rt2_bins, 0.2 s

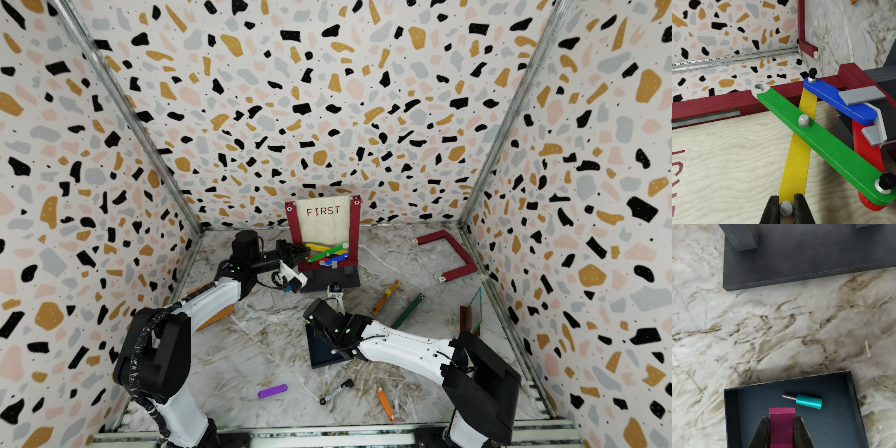R 292 4 99, 60 20 -78, 6 -98 -21, 13. L 453 67 216, 43 -88 -22, -2 24 -97, 8. Camera -43 -27 865, 68 0 -73, -2 -100 -2

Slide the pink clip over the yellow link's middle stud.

0 141 123 145 126 81 137 255 128 128 128 128 128 128 255
